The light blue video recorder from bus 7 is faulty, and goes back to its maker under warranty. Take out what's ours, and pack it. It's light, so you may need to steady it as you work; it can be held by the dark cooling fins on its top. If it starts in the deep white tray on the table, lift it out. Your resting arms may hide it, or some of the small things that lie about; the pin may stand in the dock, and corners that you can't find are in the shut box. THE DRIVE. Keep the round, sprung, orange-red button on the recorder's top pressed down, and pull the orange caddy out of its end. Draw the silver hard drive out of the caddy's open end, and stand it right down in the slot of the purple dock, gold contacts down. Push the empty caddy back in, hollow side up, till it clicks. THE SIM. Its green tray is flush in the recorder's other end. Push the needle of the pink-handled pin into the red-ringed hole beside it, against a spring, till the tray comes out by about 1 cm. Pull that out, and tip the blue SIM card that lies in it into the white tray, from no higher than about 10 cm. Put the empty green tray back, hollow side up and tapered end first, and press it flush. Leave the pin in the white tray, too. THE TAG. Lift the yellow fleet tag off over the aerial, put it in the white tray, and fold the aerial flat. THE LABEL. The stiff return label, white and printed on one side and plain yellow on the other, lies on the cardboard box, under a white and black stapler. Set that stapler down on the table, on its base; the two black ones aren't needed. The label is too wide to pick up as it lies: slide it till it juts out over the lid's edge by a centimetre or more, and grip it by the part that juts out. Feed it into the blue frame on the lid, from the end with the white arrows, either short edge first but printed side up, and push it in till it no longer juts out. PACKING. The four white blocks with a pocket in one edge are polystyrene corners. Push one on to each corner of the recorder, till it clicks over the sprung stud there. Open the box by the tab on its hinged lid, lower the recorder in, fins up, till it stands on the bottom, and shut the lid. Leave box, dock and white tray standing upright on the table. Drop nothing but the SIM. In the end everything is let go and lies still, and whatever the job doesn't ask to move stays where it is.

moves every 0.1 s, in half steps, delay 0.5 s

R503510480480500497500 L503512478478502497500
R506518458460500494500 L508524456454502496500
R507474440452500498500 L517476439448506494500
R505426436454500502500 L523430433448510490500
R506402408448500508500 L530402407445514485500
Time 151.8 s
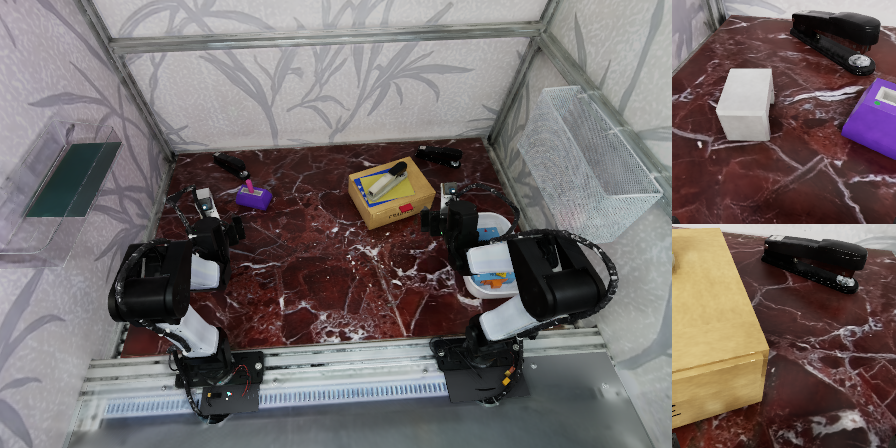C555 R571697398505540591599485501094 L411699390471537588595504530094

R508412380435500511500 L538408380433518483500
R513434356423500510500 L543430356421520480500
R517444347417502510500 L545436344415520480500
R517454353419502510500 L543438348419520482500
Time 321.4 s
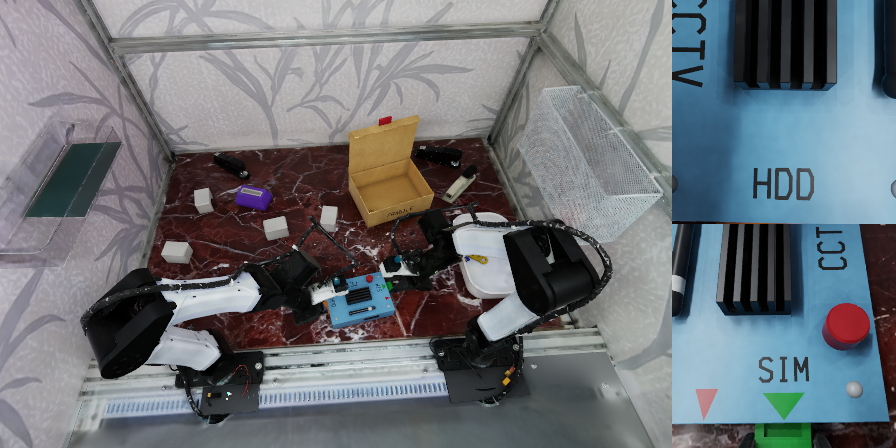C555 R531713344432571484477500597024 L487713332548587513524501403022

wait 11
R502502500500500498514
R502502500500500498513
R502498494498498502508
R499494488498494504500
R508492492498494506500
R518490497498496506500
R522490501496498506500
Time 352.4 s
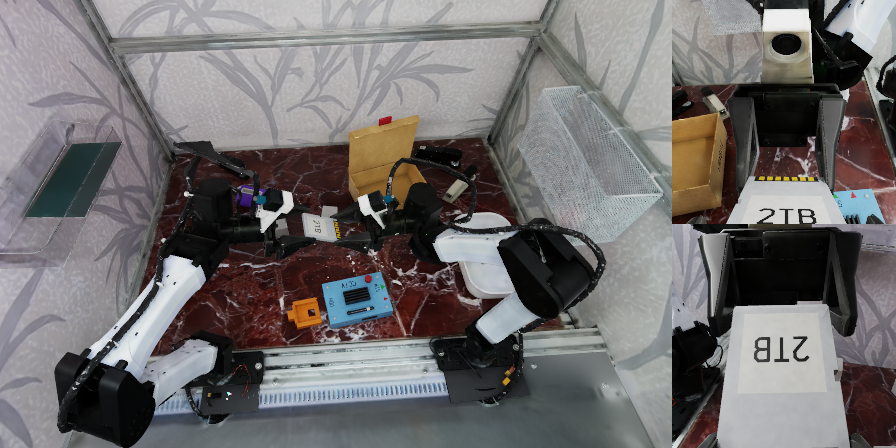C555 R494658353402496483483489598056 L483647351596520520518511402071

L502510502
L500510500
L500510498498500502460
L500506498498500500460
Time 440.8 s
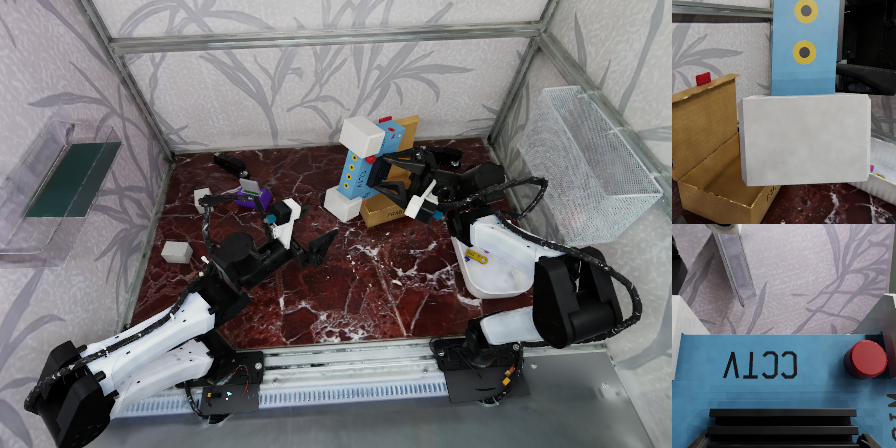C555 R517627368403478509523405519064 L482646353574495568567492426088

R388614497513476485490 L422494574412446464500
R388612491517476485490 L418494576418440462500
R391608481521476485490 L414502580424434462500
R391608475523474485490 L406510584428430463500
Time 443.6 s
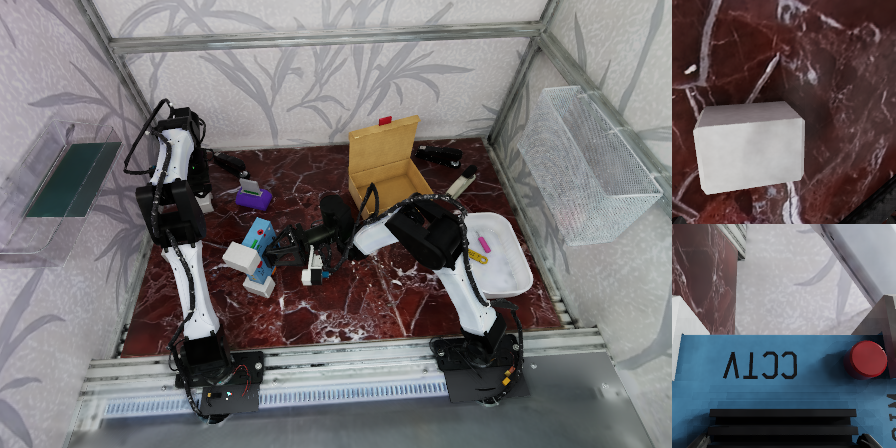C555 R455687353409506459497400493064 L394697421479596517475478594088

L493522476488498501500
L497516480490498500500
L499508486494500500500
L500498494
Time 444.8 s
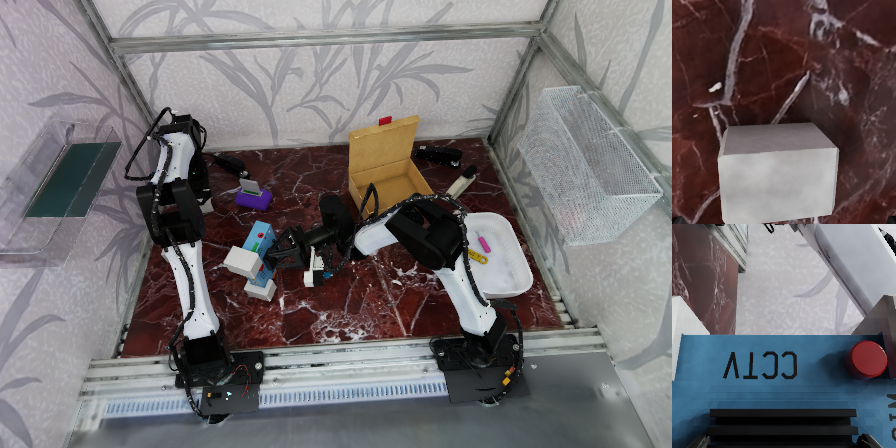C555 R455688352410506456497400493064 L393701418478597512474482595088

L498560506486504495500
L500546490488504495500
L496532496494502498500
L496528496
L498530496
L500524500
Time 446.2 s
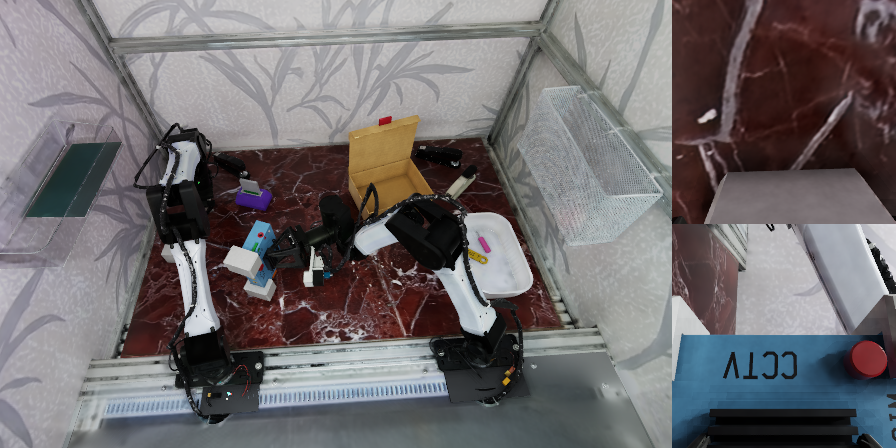C555 R455688353410506457497400493064 L392714418480598501475494597088

L500494502
L500494502500500498460
L502494502500500498460
L502494500500500498460
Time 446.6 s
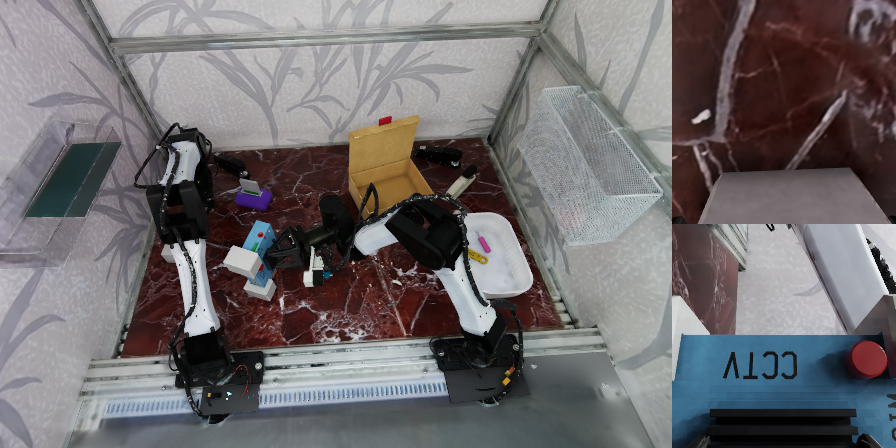C555 R455688353410506457497400493064 L392714419480598502475493597088

L502498498498500498460
L502500498498500498460
L502500500500500500460
L500504500
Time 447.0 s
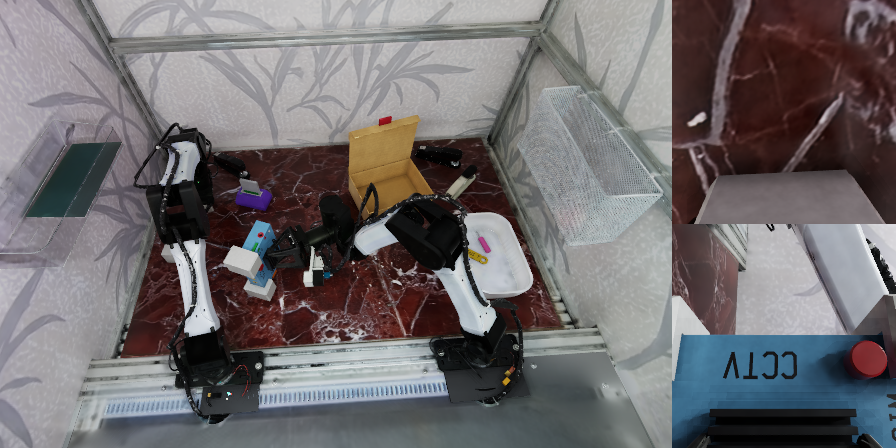C555 R455688353410506457497400493064 L392714419480598503475492597067

L500508498
L500508498
L500508498
L500506498
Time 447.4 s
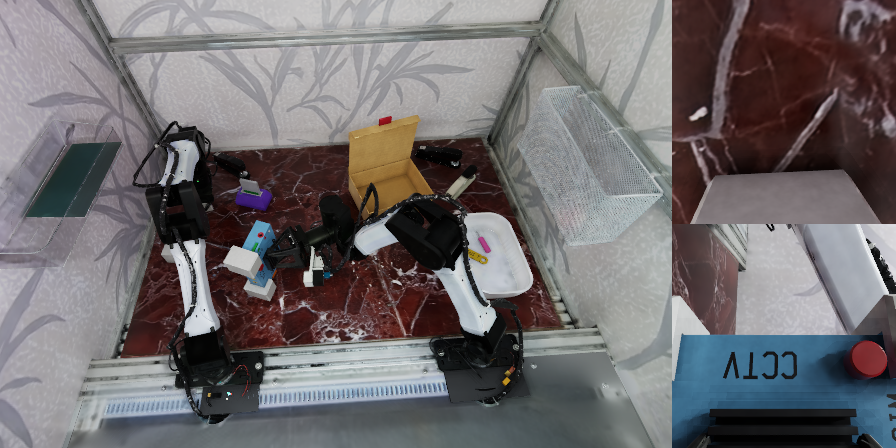C555 R455688353410506457497400493064 L392713419481598503475492597067

L500506498
L500506500
hold
hold
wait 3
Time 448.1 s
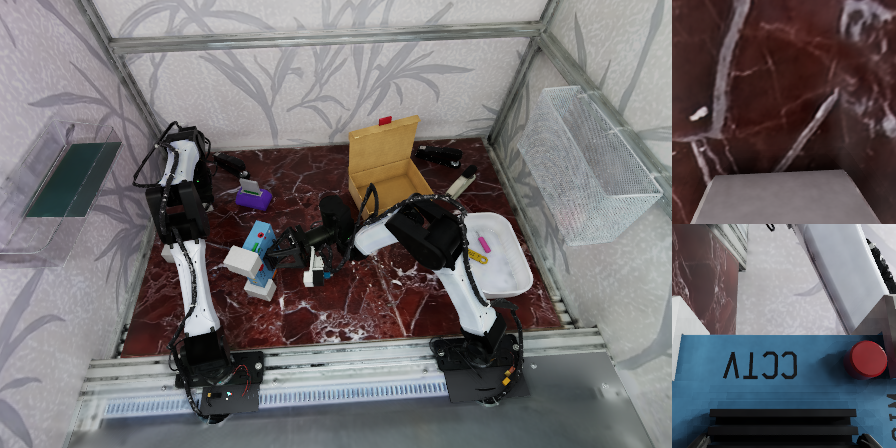C555 R455688352410506457497400493064 L392713419481598503475493597067

L508470504506516502490
L516440509512530505490
L548406496512558505490
L577376486514578505490
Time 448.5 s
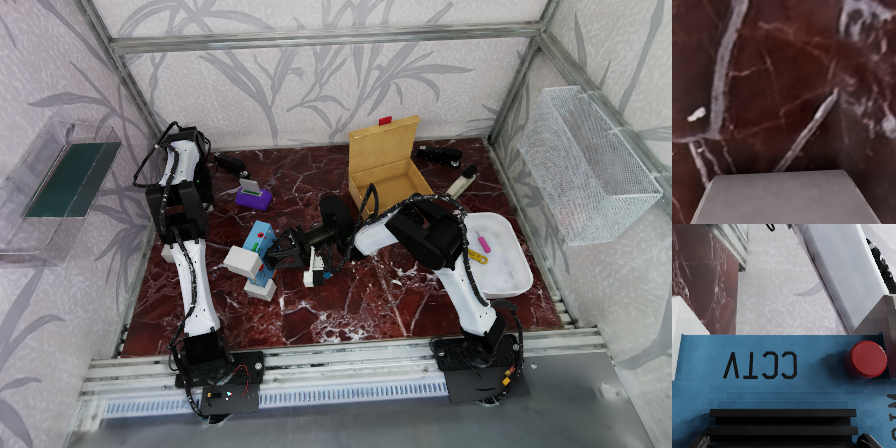C555 R455688352410506457497400493064 L392713419481598503475492597067

L603358477516594503490
L615358475516602501490
L614376467514604501490
L608394457510604502490
L607406445506604502490
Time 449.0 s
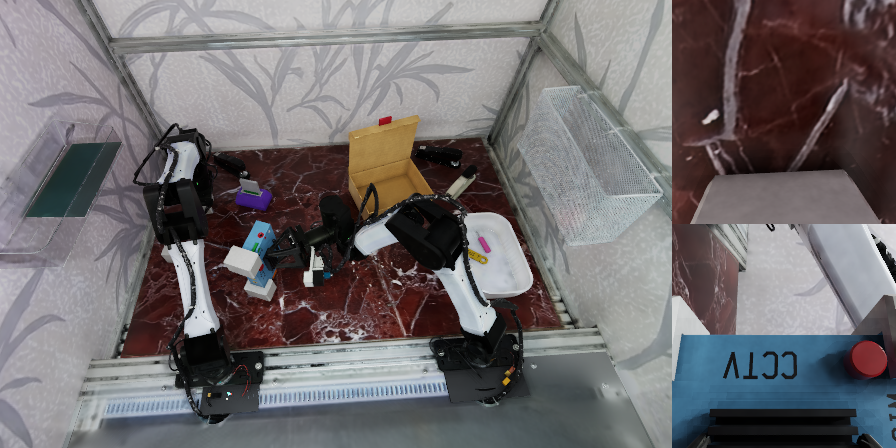C555 R455688352410506457497400493064 L395710415481598504495495600067

L607406443506606502490
L605404439508606502490
L603406431506606502490
L602408425506604502490
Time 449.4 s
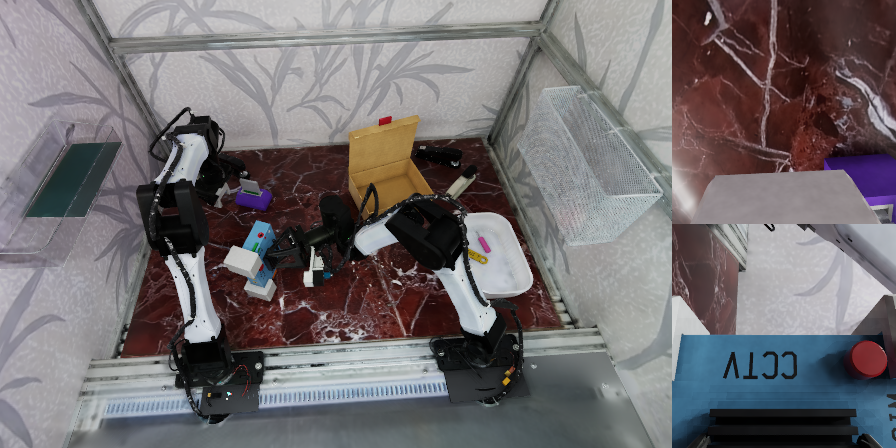C555 R455688352410506457497400493064 L413693408487598515543492590067

L600412423506604502490
L596414420506602502490
L594414418506600502490
L586416424508594500490
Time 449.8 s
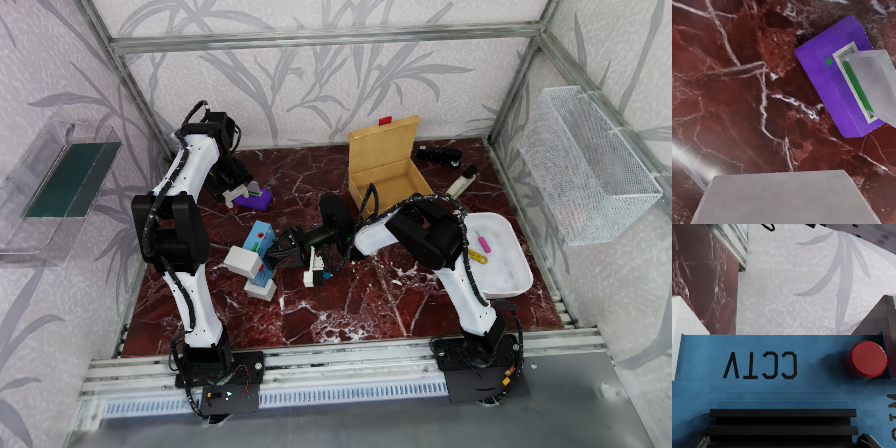C555 R455688352410506457497400493064 L429681399495598521582492557067

L579412432512586499490
L568412451518572495490
L562414463522560493490
L536448462516540493490
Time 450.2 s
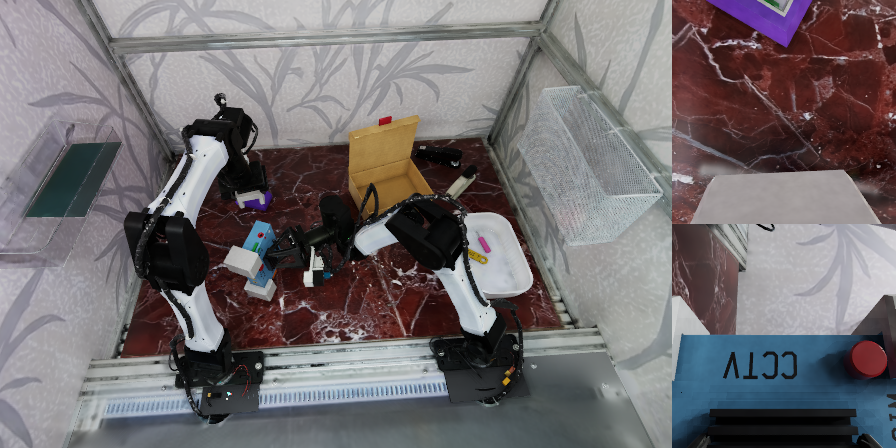C555 R455688352410506457497400493064 L444670388504598521599494510067

L516478455510524494490
L504488464506512494490
L507486482508508494490
L512478503510506492490
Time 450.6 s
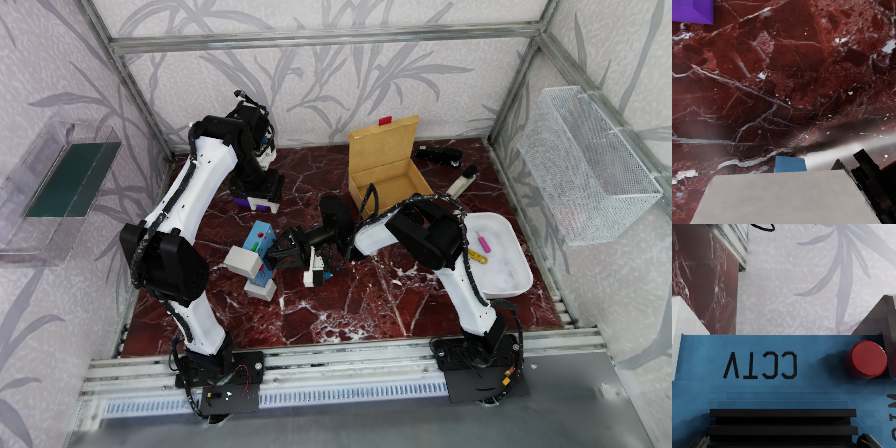C555 R455688352410506457497400493064 L455663379511597520596495472067

L512478503510504492490
L512478503510504492490
L512478503510502492490
L510480502508502494490
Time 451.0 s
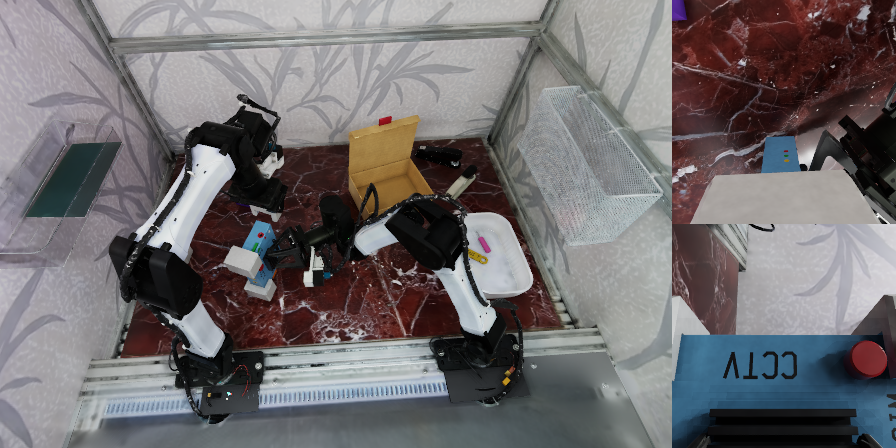C555 R455688352410506457497400493064 L455662373512597519593496464067

L508484500506502496490
L506490502
L504494504
L502494504
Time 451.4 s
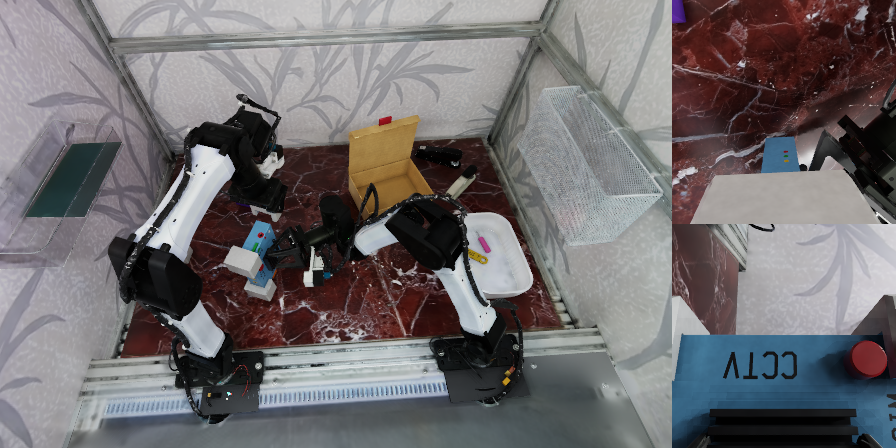C555 R455688352410506457497400493064 L456662374513597520593495463067

L500494504
L500494504
L500494504
L500496502
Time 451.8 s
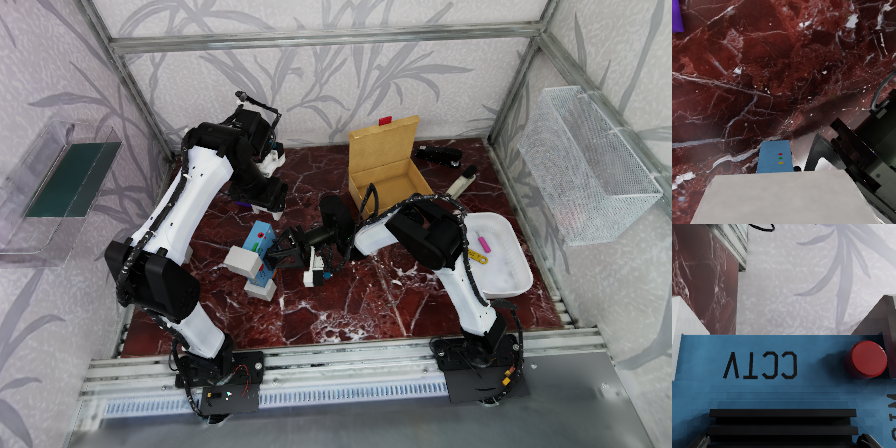C555 R455688352410506457497400493064 L457660373515596522592495462067

hold
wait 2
L494506498498496498490
L490510498496492496490
L486514493494492496490
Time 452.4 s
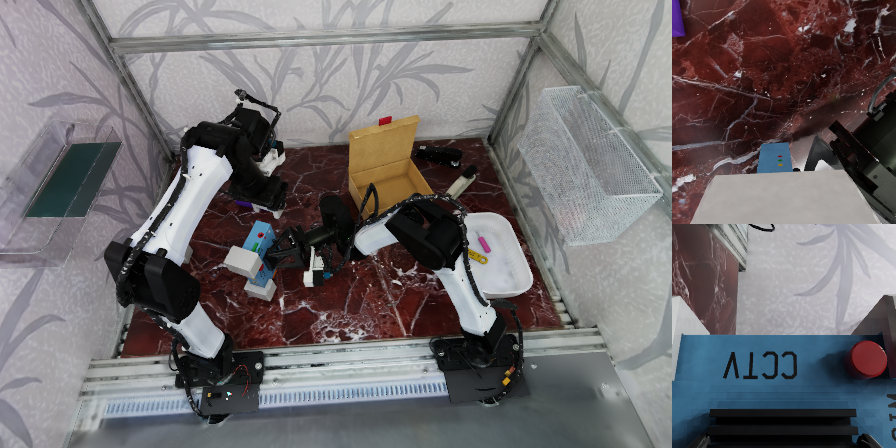C555 R455688352410506457497400493064 L457659374515596523592495462067

L482518489492490498490
L484518489492492498490
L490516492492494500490
L492516492494494500490
L494514492494494500490
L494514492494496500490
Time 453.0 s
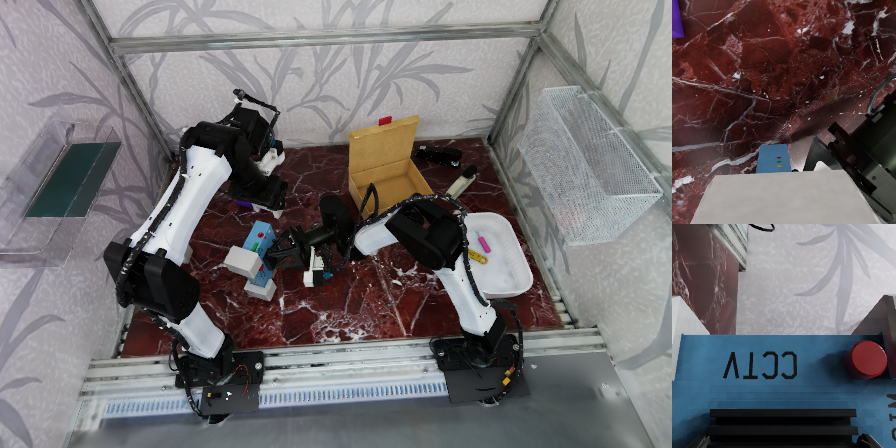C555 R455688352410506457497400493064 L456660374516596523593493463067

L494514492494496500490
L494512494496496500490
L496506496
hold
hold
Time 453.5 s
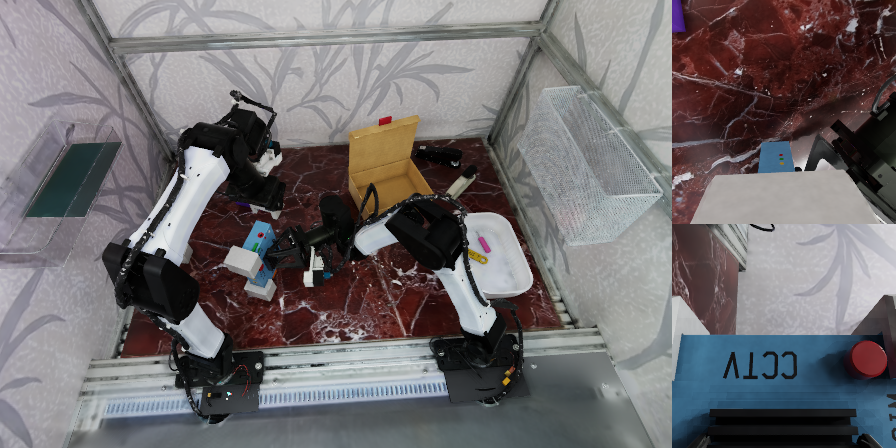C555 R455688352410506457497400493064 L456660374516596522593493464067

hold
hold
hold
L498508500
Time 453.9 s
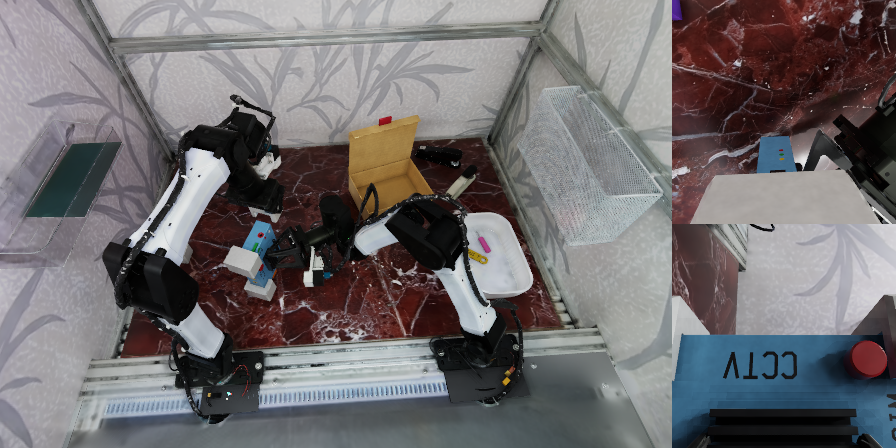C555 R455688352410506457497400493064 L455662373516597520594492466067

L498514500
L498520496
L498520496
L497516486500500500490
L493512480
R500498500 L489508471
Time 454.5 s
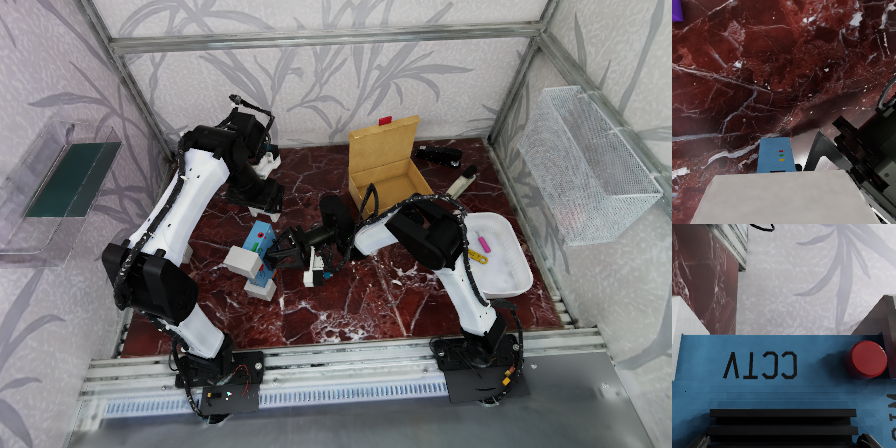C555 R455688352410506457497400493064 L455663372516597520594492466067

R500496500502500502490 L488504467
R500482504506502508490 L491516472498500502490
R500468508511502513490 L493530478492500504490
R499456512513502515490 L493544484488500505490
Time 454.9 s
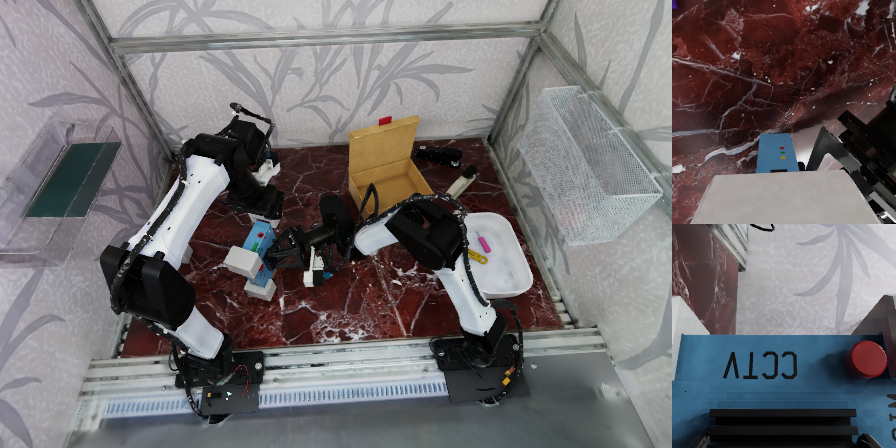C555 R455688352410506457497400493064 L454666370516597519594492466067

R497444514517502519490 L491554478482500509490
R497446514517504519490 L489542477482500509490
R495446514517504519490 L491532478484500509490
R495444514519504521490 L491530478484502509490
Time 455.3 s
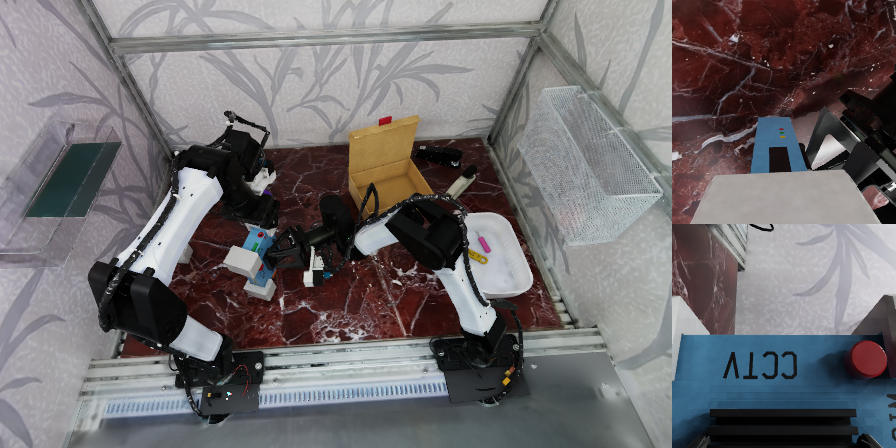C555 R455687352410506457497400492064 L453667366517596521594491466067

R495444514519504521490 L491530478484502509490
R495444514519504521490 L491530478482502509490
R495444514519504521490 L491530478482502509490
R495444514519504521490 L491530478482502509490
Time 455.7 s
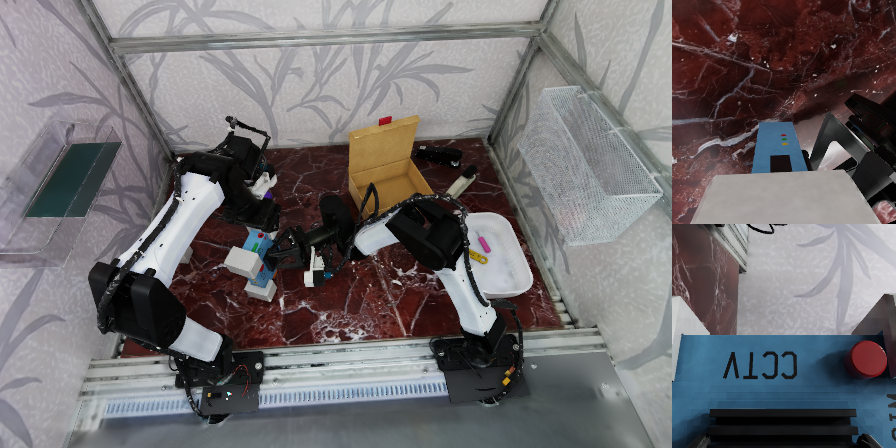C555 R455688352410506456496400493064 L453670366516596521594491467067

R495444514517502521490 L491530478484502509490
R495446512517502519490 L491530478482502509490
R495446512517502519490 L491530476482502509490
R496450510515502519490 L491532474480502509490
R496452508515500519490 L489534473480502509490
R496454508515500517490 L489536473477502511490
R496456506515500517490 L489538471477502511490
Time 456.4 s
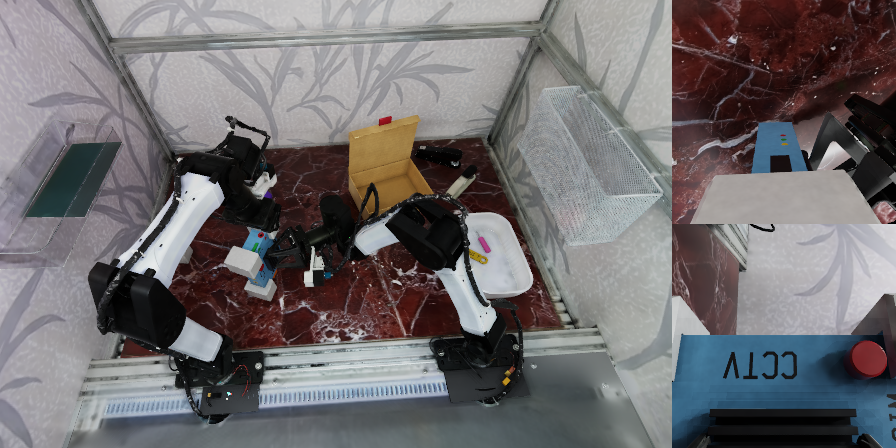C555 R455687353410506457496400493064 L453669366517596522594491467067

R496458504515500517490 L489540469475500511490
R498460502515500517490 L490542467473500511490
R498462502515500517490 L490544467471500511490
R498466502515500517490 L490548465469500511490
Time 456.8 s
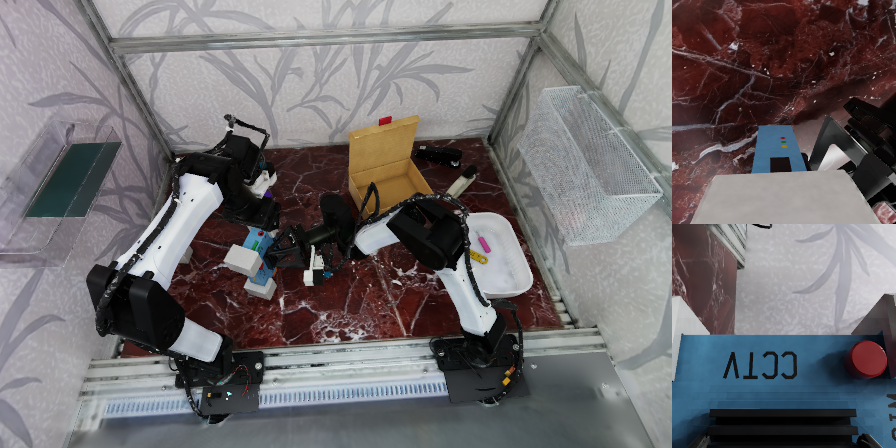C555 R455687353410506458497400493064 L453668367517595524594491466067

R498466502515500517490 L490548465469500511490
R498468500515500517490 L490550465469500511490
R498468500515500517490 L490550463469500511490
R498468500513498515490 L490550463469500511490
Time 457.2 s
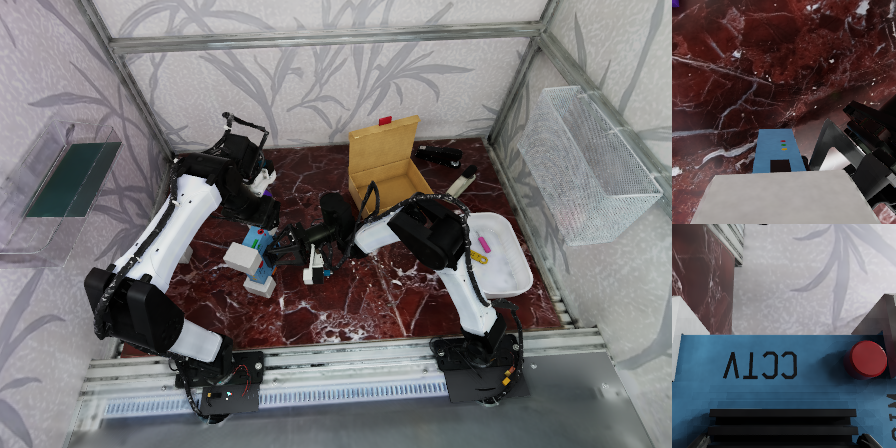C555 R455686354409506458497400492064 L453667367518595526594492466067

R498470500513500515490 L490550463467500512490
R498470500513500515490 L490552463467500512490
R498472498513498515490 L490554463467500512490
R498474498513498515490 L490556463465500512490
R498474498513498517490 L488556463465500512490
R498474498513498515490 L490556461465500512490
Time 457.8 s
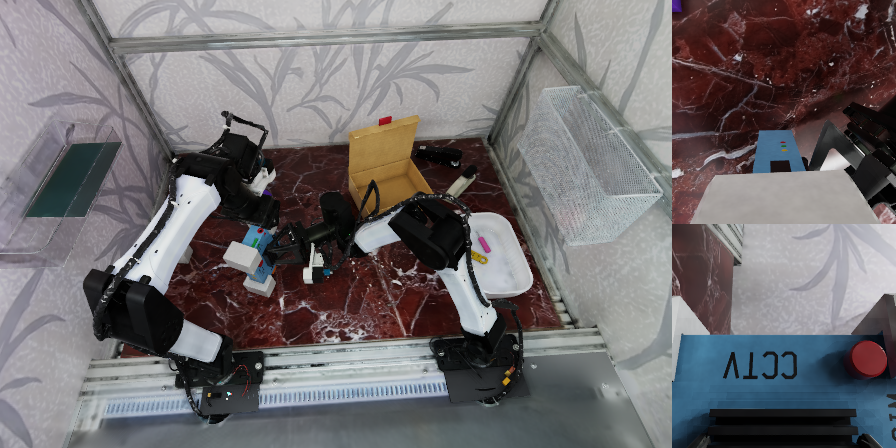C555 R455685354409506458497400492064 L453667368518594528594492466067

R498476498513498515490 L490558461465500512490
R500502492504498506490 L493540476476500507490
R505530486494498496490 L498524492486500503490
R507542482490496492490 L500516496492500502490
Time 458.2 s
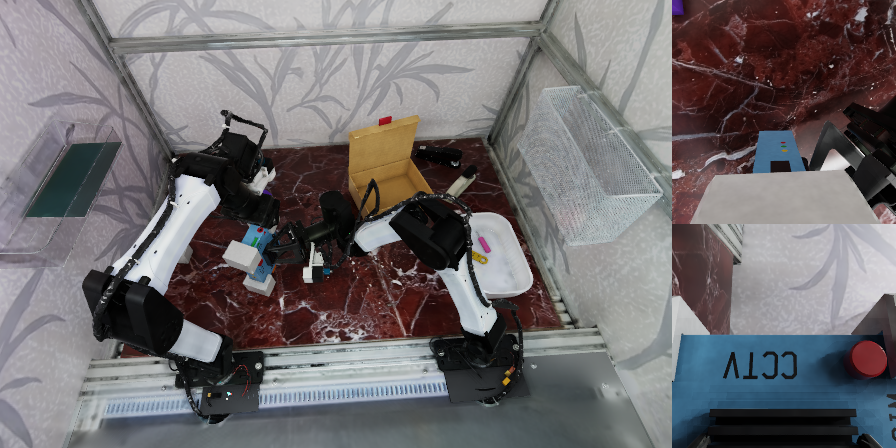C555 R455685354409506458497400492064 L453666368518594528594492466067

R507554480487496487490 L500506500496500502490
R507554480487496487490 L500510498494500502490
R509558482487496487490 L500514498492500504490
R509560484487498487490 L500518498490500504524
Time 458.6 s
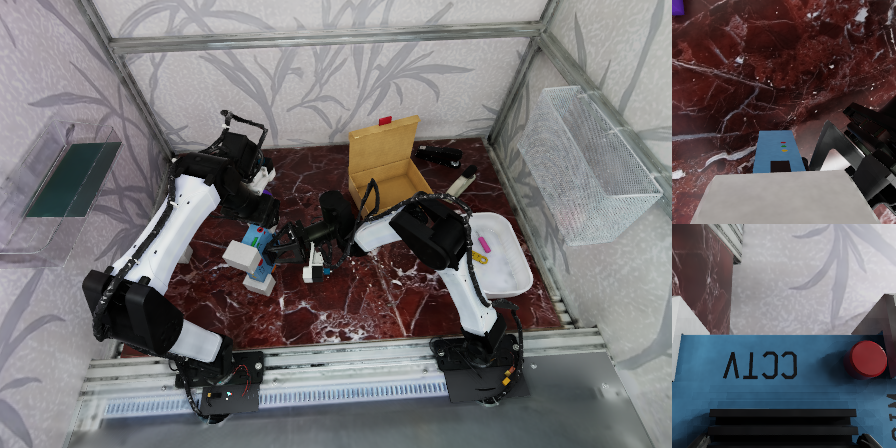C555 R455685354409506458497400491064 L453666368518594528594492466067

R509560484487498487490 L500518498490500504524
R509562482487496487490 L500518498490500504521
R511598482475496475490 L500516498492500504500
R509606478473496471490 L496522496490502506500
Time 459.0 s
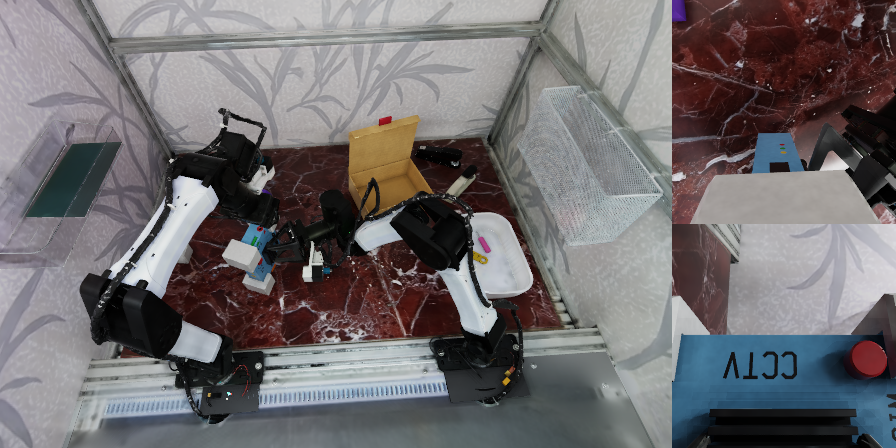C555 R455684354409506458498400491064 L453665368519593530594492466067

R509604480473496473490 L496522496490502508500
R509602480475496473490 L493524484484502509500
R507592484477498475490 L489522469482502509500
R504578492481500479490 L482476465490502506500
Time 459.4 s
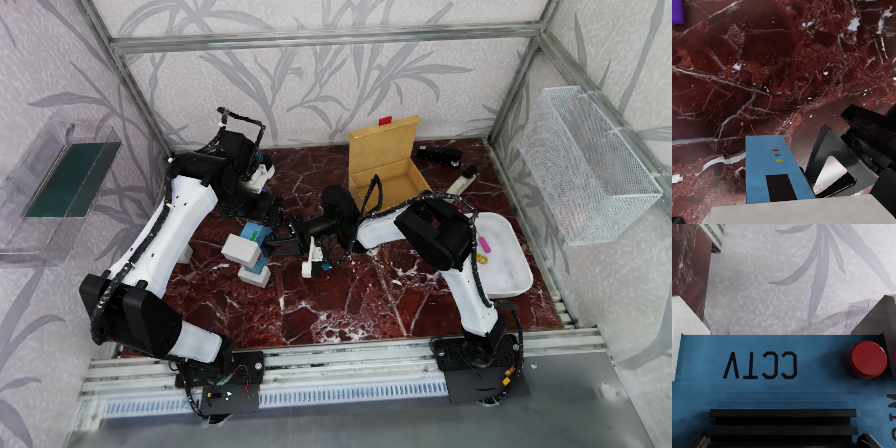C555 R455677355409502459505401485064 L453664368520593530594491466089

R504554500485502483490 L478434465
R502528504490502490490 L478384461516504499500
R502510504494502494490 L476352459532504496500
R502504502496500496490 L480390459526504497500
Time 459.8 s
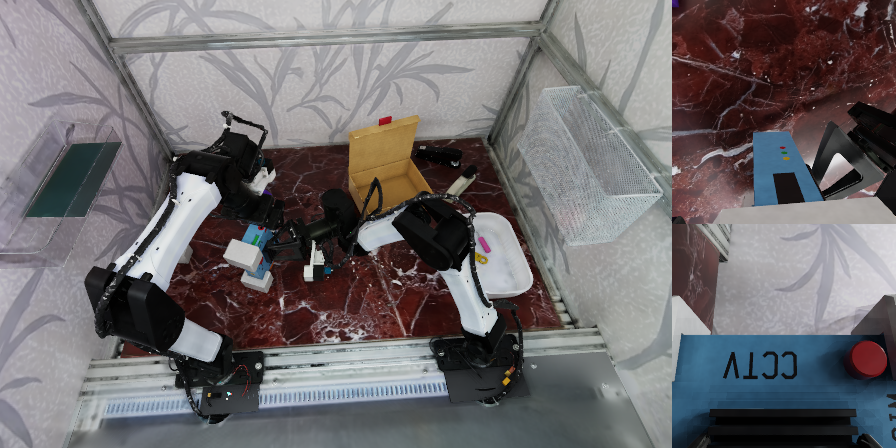C555 R456683353410504457501401489064 L453668367517596523594491467089

R504506500496498496490 L483432469516504499500
R514494535490506494490 L491474484506502500500
R525480571486512493490 L494492496
R530466624472526493490 L501482518514508501500
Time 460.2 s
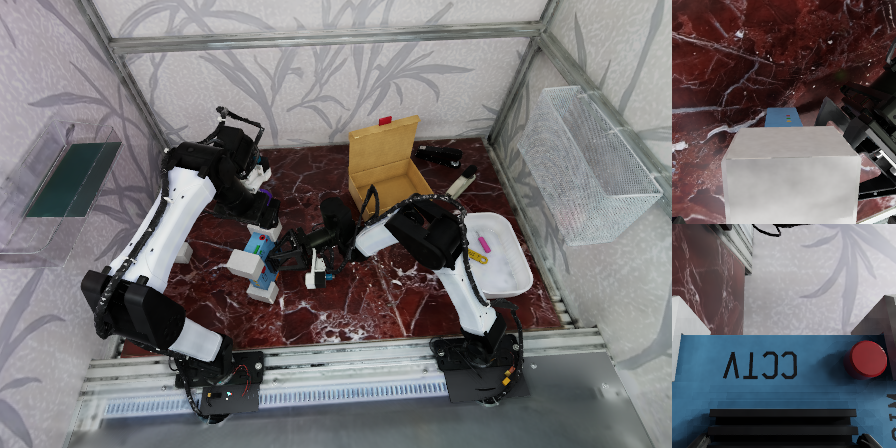C555 R456690352410508456494400495064 L451657362517595525594492466089

R530450668464538492490 L506472536524514501500
R513444685450548496490 L487462519554520501500
R497454680436554495490 L466452498578522500500
R480470657422556500490 L439496515576518504500
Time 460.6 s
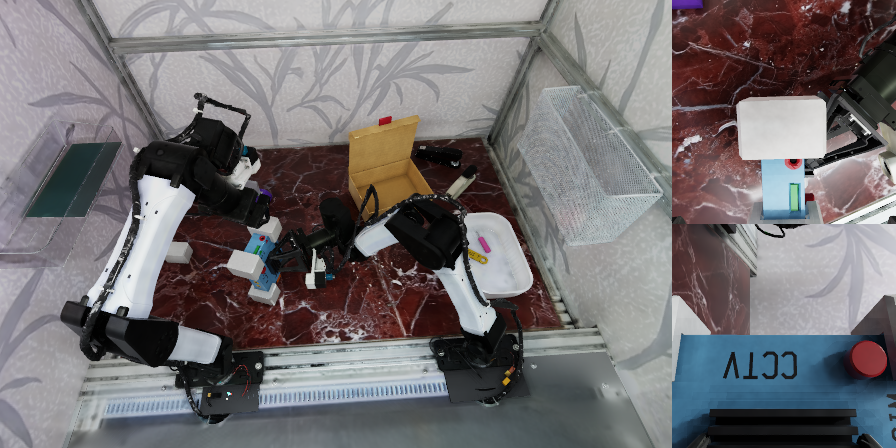C555 R457692353410509457490401500064 L449649358518594530594493465089

R469474641414556506490 L429526555566514509500
R464464624413552518490 L429570599545512514500
R462448620414552530490 L428596617531512516500
R465428610418548542490 L423590602529510515500
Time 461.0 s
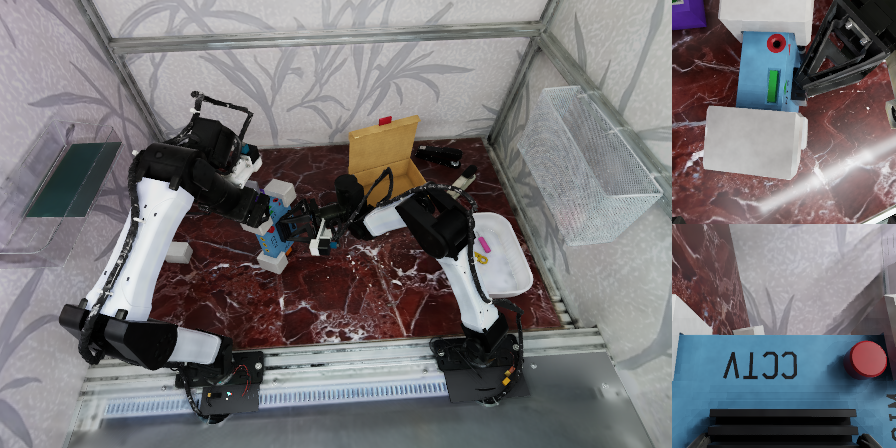C555 R462686381403506478488404524064 L446650358519589541591499459089

R465416598419544552490 L416578592531508516500
R468404583423538562490 L408572572529506513500
R473394571426534573490 L401580559523502513500
R479384557430526581490 L394588535516496509500
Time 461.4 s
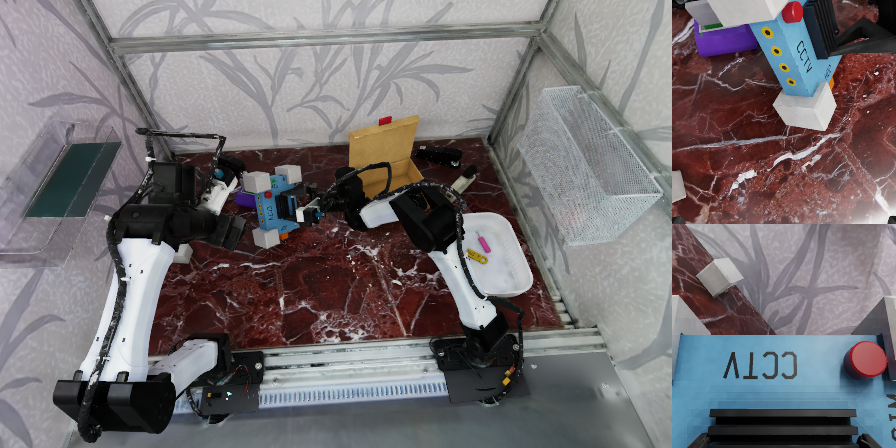C555 R458690399400504502498426567064 L432664362514583554591510461089

R486374549434522589490 L391592519508492506500
R494358538439512595490 L392582501500482500500
R503344528443508601490 L396572489494476496500
R506324508457498602490 L406540494492470494500
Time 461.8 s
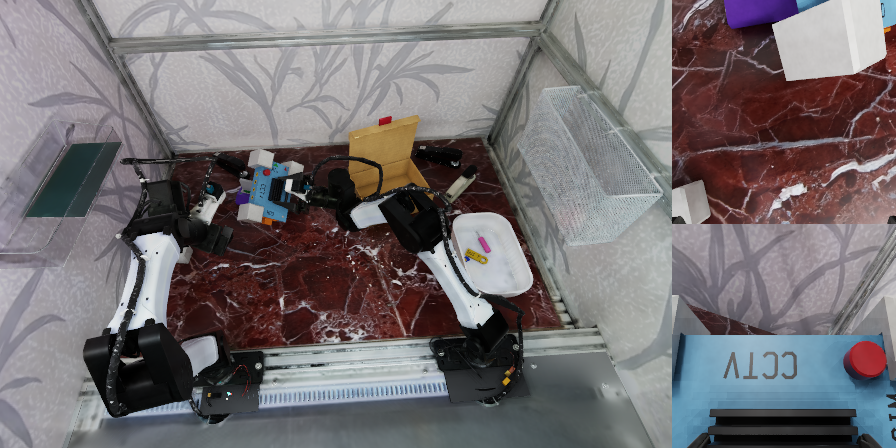C555 R452688411403494523524464590064 L416684369508583556592515465089

R510308492467490601490 L412516498490468492500
R515290477488486590490 L423482516496472496500
R524282465504486580490 L424456530500476502500
R534292466519490563490 L453460526504484502500
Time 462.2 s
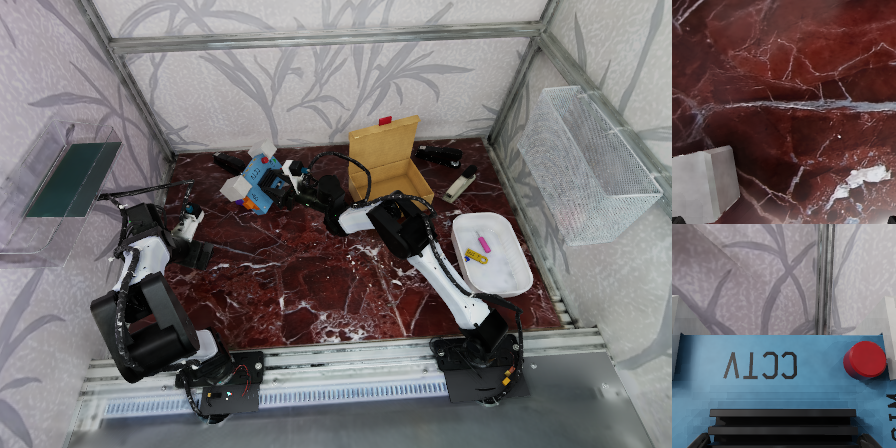C555 R446683416410478538536511593064 L397702365502587549597511477089

R542306468528494551490 L477476515502490500500
R545332472528498541490 L492488506
R545342474528500535490 L494490506
R543362476527502531490 L492488508
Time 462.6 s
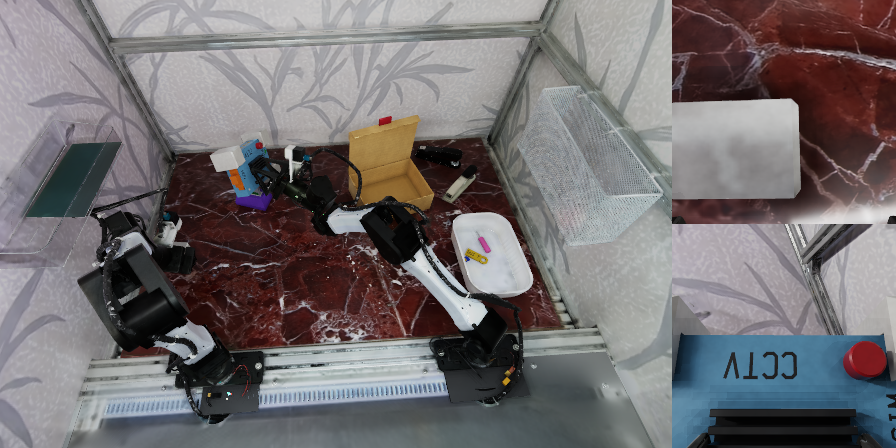C555 R442665415419457540523539589064 L385705365498590543599506492089

R541374476525504527490 L491486512
R539386478523504525490 L491486512
R539390478521504525490 L494490508
R539390480521506525490 L496494504
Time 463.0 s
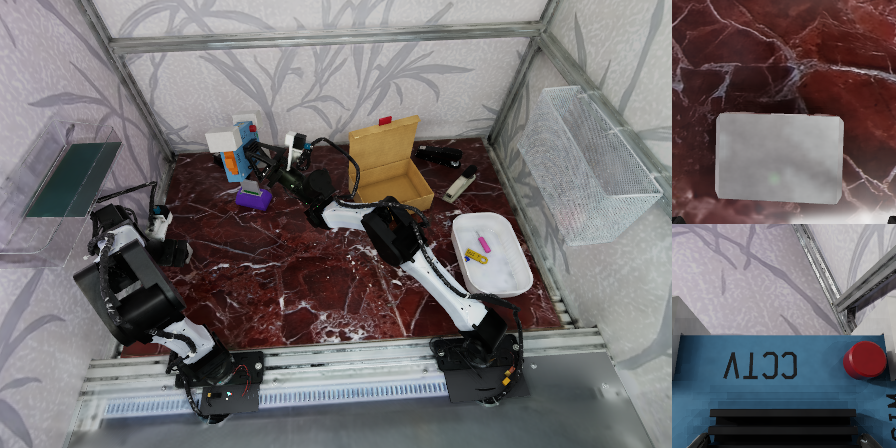C555 R443652413424445534514538591064 L383704365497591542600505495089

R539390480521506525490
R539392482519506525490
R535402484517506523490
R529424487513506519490
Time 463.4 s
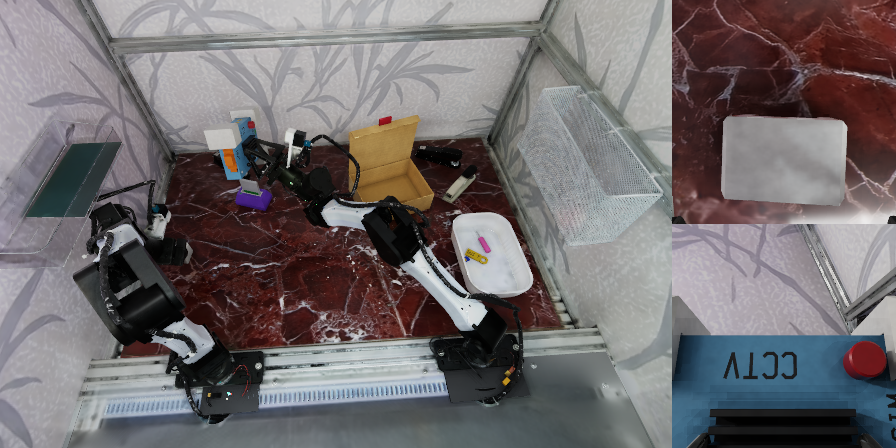C555 R442650413424444532512537592064 L382702367496590543600506496089

R518458495508504510490
R504500506
R489534516492502492490
R483548521489502487490
